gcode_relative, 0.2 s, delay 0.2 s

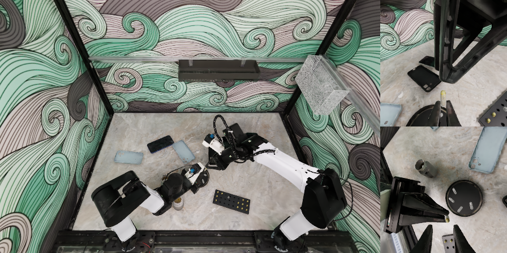R 268 -24 174, 4 65 -76, 76 -51 -40, 27. L 257 2 127, 64 -75 -19, -77 -64 -8, 10. Camera -135 62 908, 64 0 -77, 0 -100 0

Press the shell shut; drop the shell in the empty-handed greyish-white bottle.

T1 G91 G1 X-11.6 Y-14.8 Z-11.1 A-2.3 B-0.8 C-7.7 S27.7
T2 G91 G1 X0.7 Y-0.3 Z-0.8 A-0.8 B0.8 C0.3 S6.9
